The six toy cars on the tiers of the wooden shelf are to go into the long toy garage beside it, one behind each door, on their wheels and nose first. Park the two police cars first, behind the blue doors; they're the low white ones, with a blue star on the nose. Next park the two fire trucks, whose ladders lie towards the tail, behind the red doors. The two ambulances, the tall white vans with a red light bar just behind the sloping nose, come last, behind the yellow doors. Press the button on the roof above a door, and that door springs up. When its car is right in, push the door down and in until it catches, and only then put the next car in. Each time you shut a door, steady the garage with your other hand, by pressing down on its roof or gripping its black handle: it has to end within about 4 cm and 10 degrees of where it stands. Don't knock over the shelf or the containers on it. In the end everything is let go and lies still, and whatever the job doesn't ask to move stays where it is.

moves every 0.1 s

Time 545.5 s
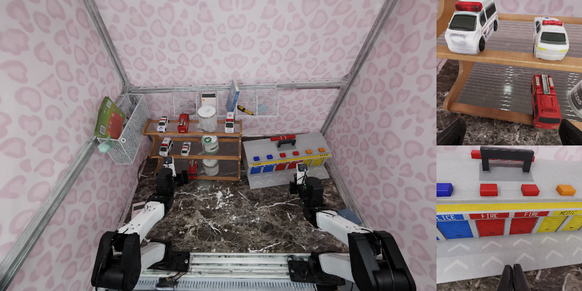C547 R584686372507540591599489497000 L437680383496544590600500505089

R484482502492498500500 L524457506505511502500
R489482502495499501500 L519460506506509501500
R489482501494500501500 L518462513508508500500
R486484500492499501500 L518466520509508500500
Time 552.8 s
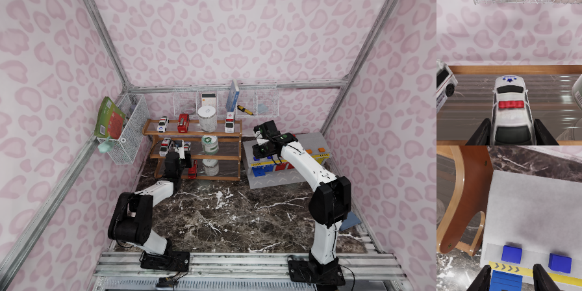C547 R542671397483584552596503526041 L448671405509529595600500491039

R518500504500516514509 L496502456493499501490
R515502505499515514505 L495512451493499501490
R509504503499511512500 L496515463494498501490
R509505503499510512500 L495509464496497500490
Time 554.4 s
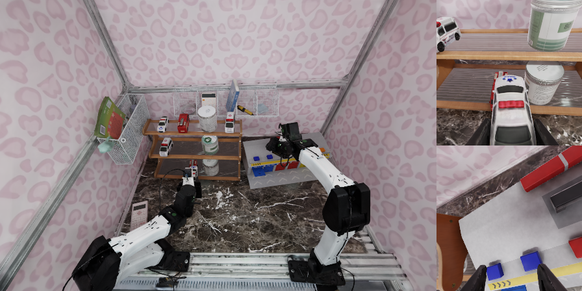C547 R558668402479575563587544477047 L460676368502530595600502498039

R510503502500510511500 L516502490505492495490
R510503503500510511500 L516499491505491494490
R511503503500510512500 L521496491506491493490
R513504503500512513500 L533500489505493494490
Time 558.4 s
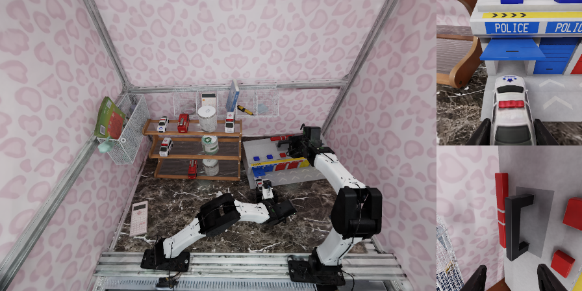C547 R582667407489562578507579439047 L544705368490530595599500511039

L499503502501500503490
L498503500501499503490
L497504499500499504490
L497505499500499504490
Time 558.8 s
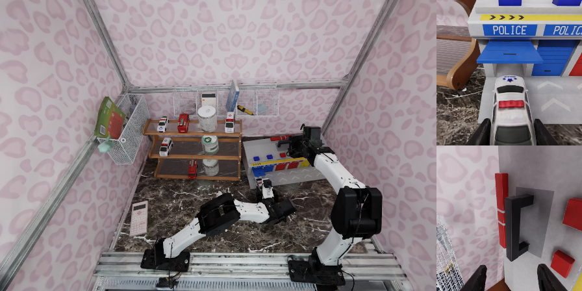C547 R582667407489562578507579439047 L545705368490529595599499510039

L497504499500499504490
L497503499500499504490
L497501499
L498499499
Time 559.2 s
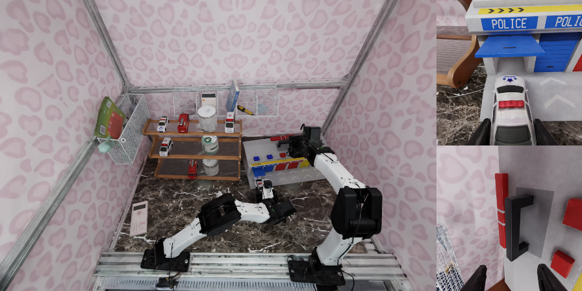C547 R582667407489562578507579439047 L544706368489530595599503511039

L498498499
L499498500
L499498500
L500498500
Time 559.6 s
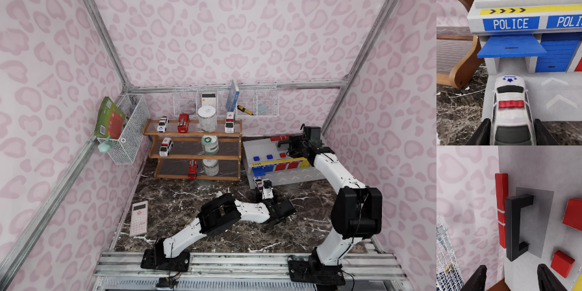C547 R582667407489562578507579439047 L544706368488530595599503511039

hold
hold
hold
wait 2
L500500504501502499490
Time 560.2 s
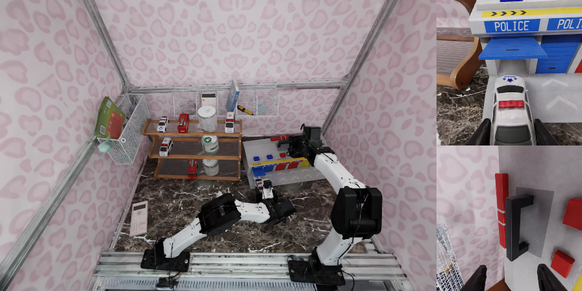C547 R582667407489562578507579439047 L544706368488529595599503511039

L500501508502503498490
L499502511502504497490
L499499515502504497490
L502494513502504496490
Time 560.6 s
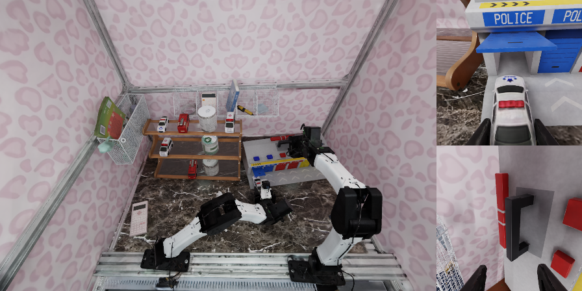C547 R582667407489562578507579439047 L543709371490526596599503510039

L504492508500504496490
L505492503499504496490
L505492501499504497490
L505496512498504498490
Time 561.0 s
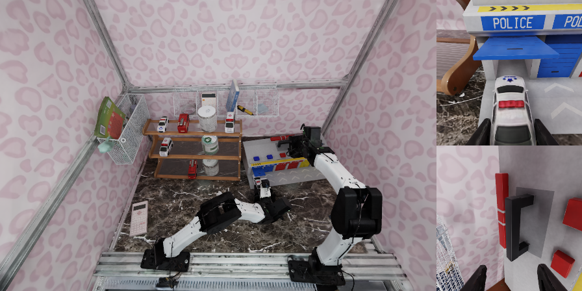C547 R582667407489562578507579439047 L543708372491525596600501509039

L505500524498505498490
L504497534499504497490
L503496540500503497490
L503500536500502498490
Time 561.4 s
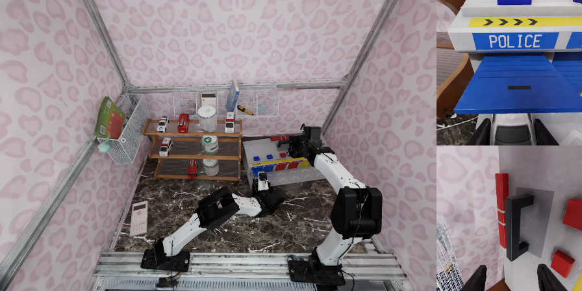C547 R582667407489562578507579439047 L542707382491526596600500509039

L505505530499503498490
L505508518499503499518
L505508509499503499518
L505505499499502500517
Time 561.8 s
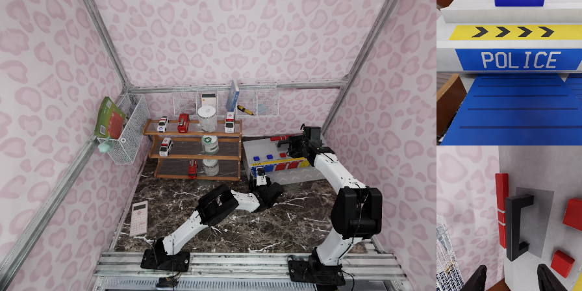C547 R582667407489562578507579439047 L541708388491525596600499510055

L504504492498501500500
L504500484498499500500
L504495478499497499500
L509491473501497498500
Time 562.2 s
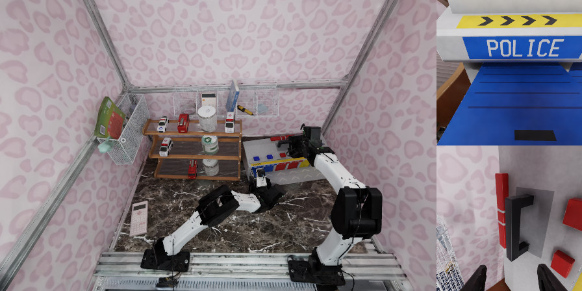C547 R582667407489562578507579439047 L541708385489527596599500512056

L513489471502498497500
L506501477503499500480
L498516484502500504480
L494514494501500504465
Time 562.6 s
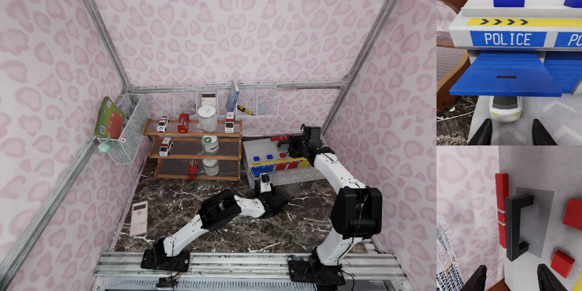C547 R582667407489562578507579439047 L544707379489524596599499512031

L495510500500500502475
L498505501499500500487
L499505501
L500505499
L500505499
L500510506499502502500
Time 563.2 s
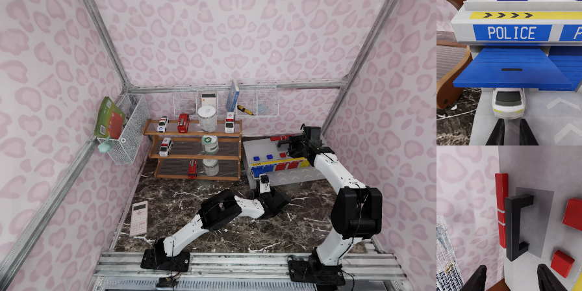C547 R582667407489562578507579439047 L543708379489524596599499512013

L501514513499503502500
L502511522500502501500
L502509529500502500500
L502505532
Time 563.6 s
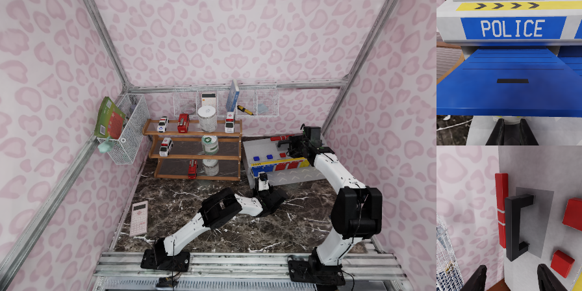C547 R582667407489562578507579439047 L542710384487523597599501513013

L503500532500503498500
L503500530499503499500
L502503529499503499500
L500508521498502500500
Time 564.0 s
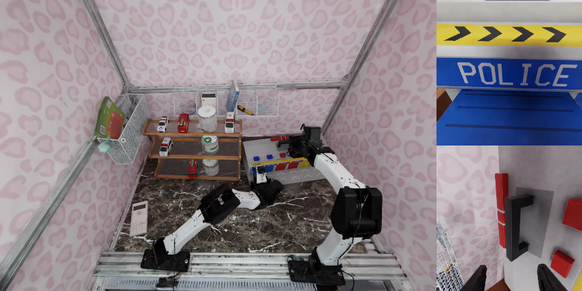C547 R582667407489562578507579439047 L541709394487522597599499514013

L498512513497501501500
L498510491496501502500
L499508473495501502500
L498506468495501503500
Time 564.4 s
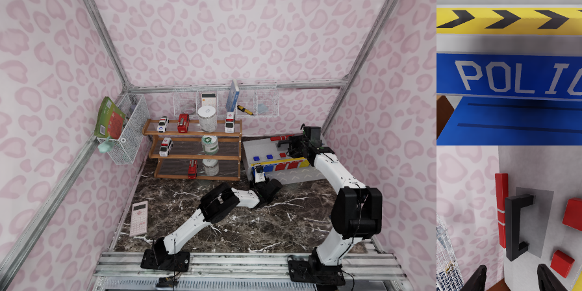C547 R582667407489562578507579439047 L539710393485524596599500516013

L500501459494501503500
L502496454494501502500
L502493459495501501500
L503484461496501499500
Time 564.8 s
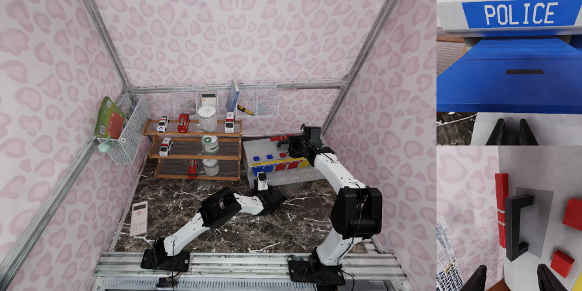C547 R582667407489562578507579439047 L541712381486528595599503514013

L503477467497500497500
L504472471499500496500
L504471479500499496500
L505471482501500495500
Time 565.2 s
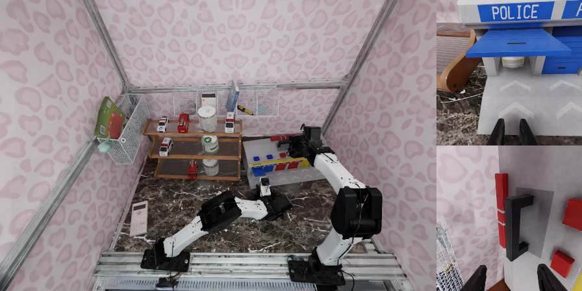C547 R582667407489562578507579439047 L543710373487531594599503513013

L505473484501500496500
L504475485501500496500
L506475485501500496500
L506475487501500496500
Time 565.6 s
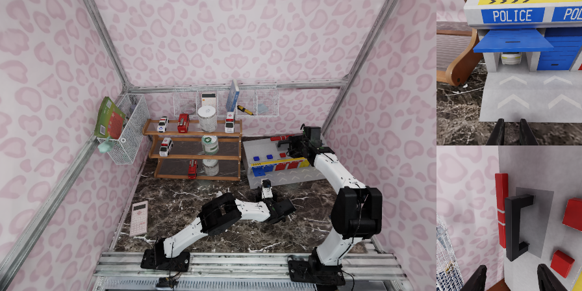C547 R582667407489562578507579439047 L544708369488532594599502512013

L504476491501500496500
L501482495
L499486498501500498500
L498488499500500499500
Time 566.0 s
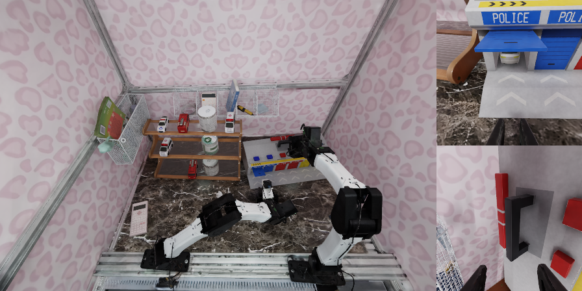C547 R582667407489562578507579439047 L545707368488532594599501512013

L498490499
L498489499
L498489499
L498489499
L498489499
L498489499
L498490499
L499491499
L499495499
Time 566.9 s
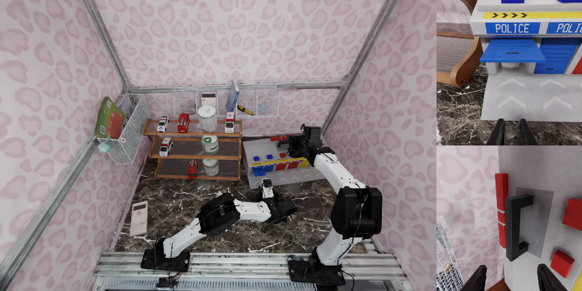C547 R582667407489562578507579439047 L544704368488532594599500512013

hold
L499503499
L500503500
L501502500
L501502500
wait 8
R499504506
R499509511
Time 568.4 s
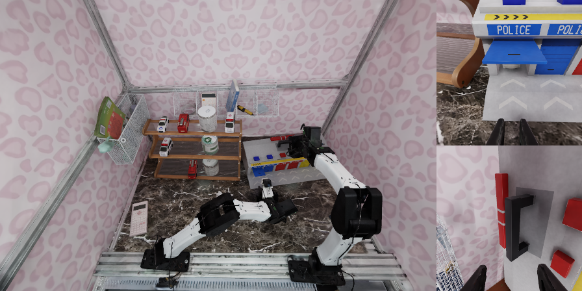C547 R582667407489562578507579439047 L544704368488532594599500512013

R498513515 L508488498498508501540
R498517520 L516475496497516501540
R498517519 L515475496497515501540
R498511516 L521459497498518498521
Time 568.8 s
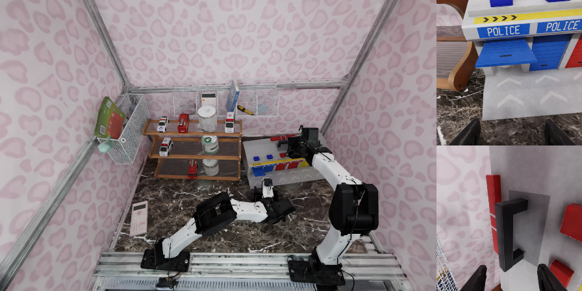C547 R582671409489563577507578437047 L545703367495535593600505504060

R498502513 L525452497499520496512
R498498512503500500500 L522457495499520498500
R499499512 L520455504500517497500
R499500510 L518455513501514497500
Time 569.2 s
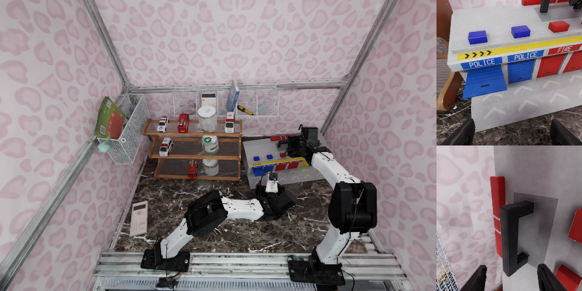C547 R582671411489562578507579439047 L551690366512536592599502486072

R499502506 L515456520501513497500
R499502502 L511464518501509496500
R499503504 L506478526502503496500
R498505507 L503492530504498497500
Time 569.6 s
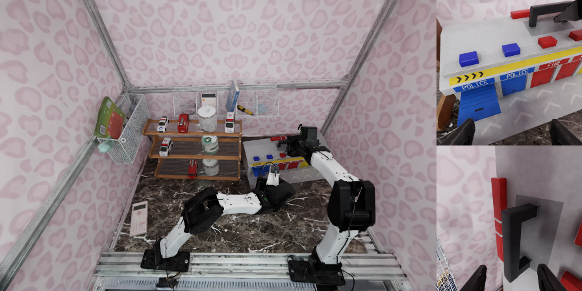C547 R582672413490561578507579439047 L553684372518537591598503480072

R498508509 L500504534504495498500
R497510509 L503524526504494498500
R497510510 L505543515503493500500
R497507509 L506543505503494500500
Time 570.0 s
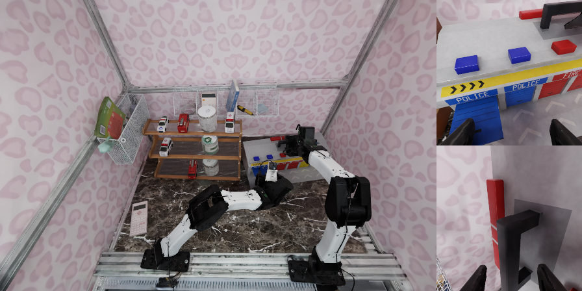C547 R582675416490562578507579439047 L553691379512535593599504486072

R498504506500500500482 L505539509504494497500
R498501502500500500482 L505533513504495494500
R498500500500500500490 L506526515504496492500
R498499500500500500470 L502531518502499494500
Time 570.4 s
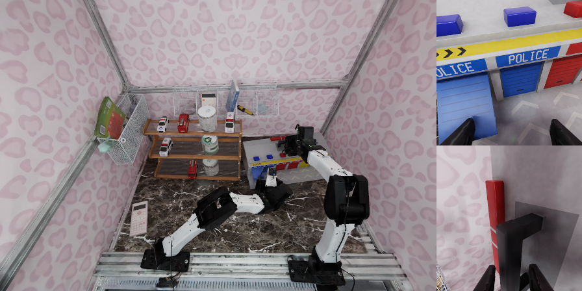C547 R582676417490562578507579439030 L554701380509533594599504489072

R498500500500500500470 L498535520500502496500
R499502499499500500482 L496531521500503497500
R495507495497497500482 L490520523500504497500
R491512492495495500482 L486508522501504497500
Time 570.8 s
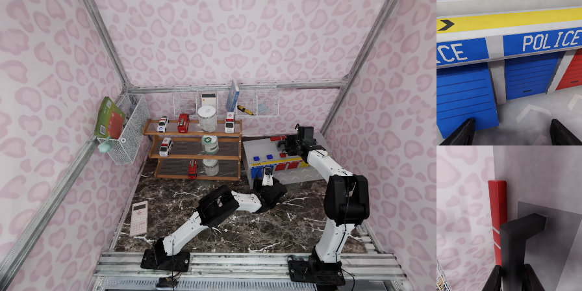C547 R582675417490561579507579439019 L552709386511533594599501488072

R486518487492492500490 L487497525503502496500
R482524482489489500490 L489485529505499495500
R480527479488487500490 L492481530505497494500
R477531476486485500490 L491484529505497495500
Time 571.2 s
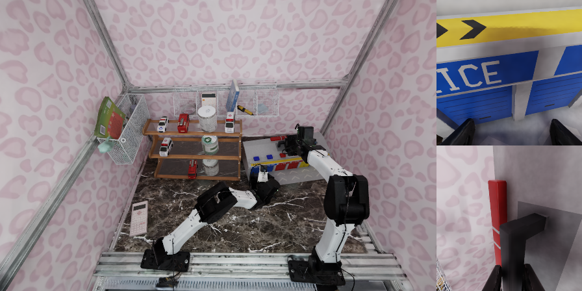C547 R582675417490561579507579439019 L548710392510532594599500489072

R477531476486486500490 L496489523503499495500
R478530476486486500490 L497491524503500495500
R481526480488488500490 L502495518502501496500
R484522483490490500490 L507498512501503497500
R489515488493493500490 L510504504499505499500
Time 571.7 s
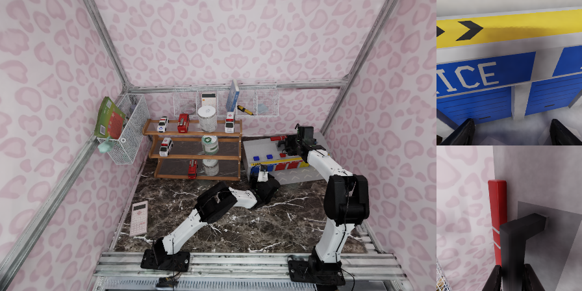C547 R582675417490561579507579439019 L548710392510532594599501489072

R494509493496496500490 L512509497498507501500
R497505496498498500490 L513499488499511502500
R500501499500500500490 L512488480501514503500
R499501498499500500530 L506483474500513504500
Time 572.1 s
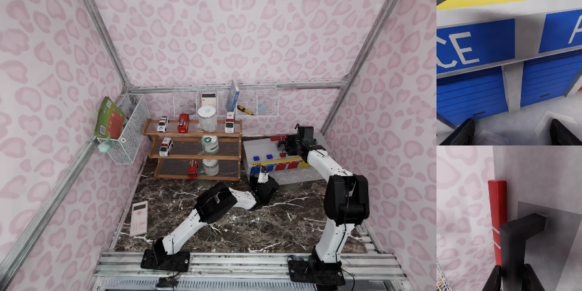C547 R582675417490561579507579439019 L549712391514534593599503483072

R498502498499499500530 L505474470500512504500
R498500483497499500524 L508465473499507501500
R499499469494498500500 L508460479499501498500
R500498459492497500500 L506462485498497496500
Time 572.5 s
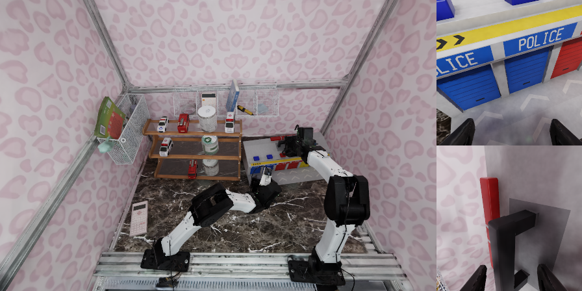C547 R582677414490563577507577437047 L551704382520537591597508475072

R501480455496497500500 L506459486499496495500
R501466456500496500500 L507455485499495493500
R501470469502497500500 L505464489500497494500
R502481482502499500500 L502474494500498495500
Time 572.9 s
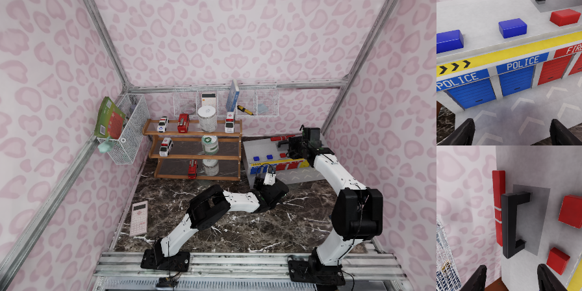C547 R581667406489562578508579439047 L553696378519538590597504478072

R503495492 L498487499500498497500
R504501496499500501500 L497493501
R504499498500501501500 L498493502501499498500
R503499498 L499492503
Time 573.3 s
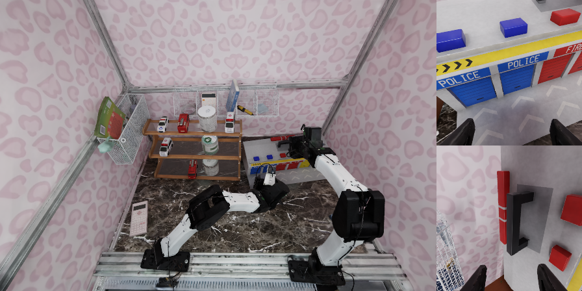C547 R582666405490561578508579439047 L553696377518539590597505478072

R503499498 L499491503
R503499498 L499492502
R503499498 L499492502
R503499498 L499492502
R503499498 L499492503
R503499498 L500492502
R501499498 L500492501
R500499498 L500493501
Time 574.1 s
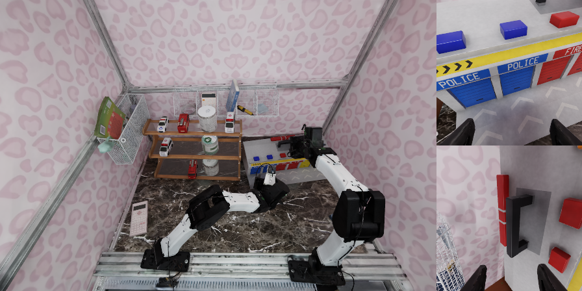C547 R583666405490561578507579439047 L553696377519538590598504478072

R499499498 L499494500
R499499498 L499495500
R499499498 L500497500
R499499498
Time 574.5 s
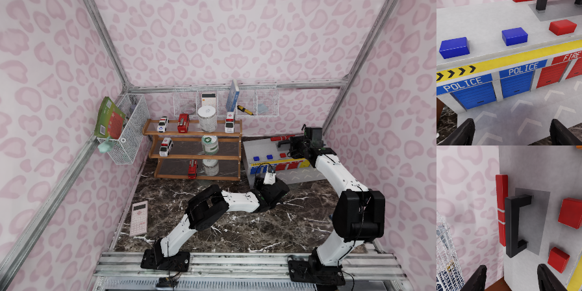C547 R583666405490562578507579439047 L553694377519537591598502479072

R499498499
R499497499
R500497500
R500498500
